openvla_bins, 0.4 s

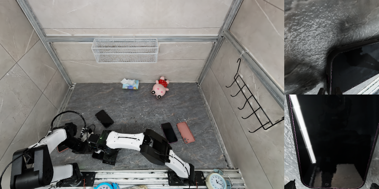R -168 365 811, 1 64 77, 18 -76 63, 81. L -315 352 825, 49 63 60, 85 -21 -47, 13. Camera 888, 0 -64 -77

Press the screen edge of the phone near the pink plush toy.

129 131 132 128 128 128 228 128 128 128 128 128 128 37
